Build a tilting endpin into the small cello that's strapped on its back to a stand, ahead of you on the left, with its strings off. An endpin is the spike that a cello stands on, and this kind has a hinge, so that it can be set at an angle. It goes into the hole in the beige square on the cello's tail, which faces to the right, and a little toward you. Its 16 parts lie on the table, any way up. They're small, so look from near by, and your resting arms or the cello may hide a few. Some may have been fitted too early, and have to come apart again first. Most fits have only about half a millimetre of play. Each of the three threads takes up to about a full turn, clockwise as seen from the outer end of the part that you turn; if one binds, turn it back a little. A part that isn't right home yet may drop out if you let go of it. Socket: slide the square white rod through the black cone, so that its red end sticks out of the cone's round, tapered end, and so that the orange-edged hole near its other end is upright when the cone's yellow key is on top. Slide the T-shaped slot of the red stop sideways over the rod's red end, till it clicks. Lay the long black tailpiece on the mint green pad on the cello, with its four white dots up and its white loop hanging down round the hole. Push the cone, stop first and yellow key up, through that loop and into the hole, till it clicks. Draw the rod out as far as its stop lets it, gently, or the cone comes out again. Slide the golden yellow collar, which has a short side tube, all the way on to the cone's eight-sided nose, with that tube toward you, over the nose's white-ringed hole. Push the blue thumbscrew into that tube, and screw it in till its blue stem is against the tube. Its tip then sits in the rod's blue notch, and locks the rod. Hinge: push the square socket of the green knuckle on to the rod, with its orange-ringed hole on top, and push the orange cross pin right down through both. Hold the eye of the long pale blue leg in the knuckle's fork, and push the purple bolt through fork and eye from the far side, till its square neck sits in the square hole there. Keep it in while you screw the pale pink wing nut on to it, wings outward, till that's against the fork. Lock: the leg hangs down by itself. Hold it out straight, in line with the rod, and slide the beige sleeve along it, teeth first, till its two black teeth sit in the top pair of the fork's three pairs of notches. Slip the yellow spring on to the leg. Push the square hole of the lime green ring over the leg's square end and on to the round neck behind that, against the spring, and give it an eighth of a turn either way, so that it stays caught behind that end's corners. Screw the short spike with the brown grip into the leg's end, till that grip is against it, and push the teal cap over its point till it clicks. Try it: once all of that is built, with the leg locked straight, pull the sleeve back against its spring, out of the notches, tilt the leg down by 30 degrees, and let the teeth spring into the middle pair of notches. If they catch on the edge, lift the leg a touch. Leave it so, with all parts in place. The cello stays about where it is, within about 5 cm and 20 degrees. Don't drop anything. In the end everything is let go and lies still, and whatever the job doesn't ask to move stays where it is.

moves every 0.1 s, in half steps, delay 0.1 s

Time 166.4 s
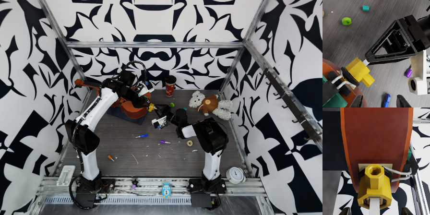C553 R493686386419500559499400498050 L483667378561577520542490410033

R501502501500500500460
R501502501500500500460
R501502501500500500470
R499502501500500500490
R499500501500500500491
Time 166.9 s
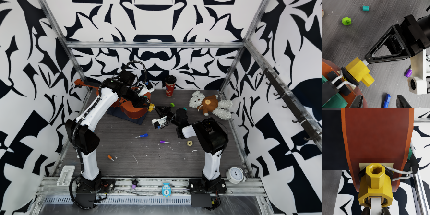C553 R493686386419500559499400498010 L483667378561577520542490410033

R499500501500500500491
R499500501500500500491
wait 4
R506500503
R510502504499504499491
R514502505
R519502503
R523502499
R525502499
R528502496
R530502497
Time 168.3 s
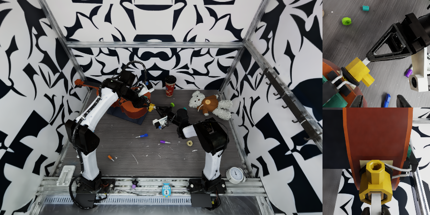C553 R494686386419500558499400498010 L483667378561577520542490410033

R528502496
R528502496
R528502496
R528502496
R528502496
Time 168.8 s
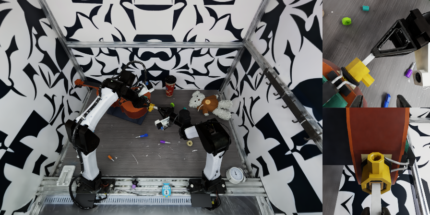C553 R498686385419500558499400498010 L483667378561577520542490410033

R528502496
R527502497
R521500497
R515500498
R514500499
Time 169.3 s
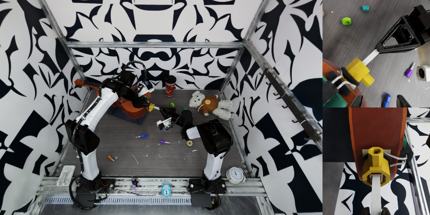C553 R500686384419500558499400498010 L483667378561577520542490410033

R514500499
R513502501
R513500501
R510500501
R509502502
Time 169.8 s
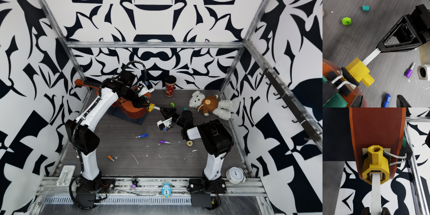C553 R501686383419500559499400499010 L483667378561577520542490410033

R506502503
R506502503
R506502503
R506502503
R500500500500500500517 L476488508501494499500
R497500497500500500517 L453476514504488498500
R497500497500500500515 L431464516504484498500
R493498496 L424452512506482497500
